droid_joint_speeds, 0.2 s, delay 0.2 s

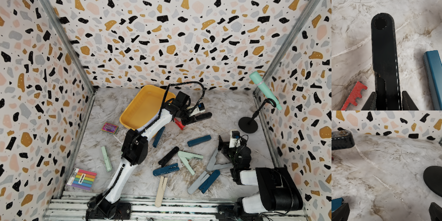R joints 2 88 12 59 0 -5, 356 -299 100, 96 2 -28, 4 -100 8, 94. L joints -36 144 134 -43 24 34, 461 -111 119, 20 -65 -73, -97 -23 -6, 28. Camera -90 33 986, 57 2 -82, 2 -100 -1

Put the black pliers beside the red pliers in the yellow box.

[0.00, 0.00, 0.00, 0.00, 0.00, 0.00, 0.00, -0.01, 0.01, 0.01, -0.01, 0.00, -0.01, 1.00]
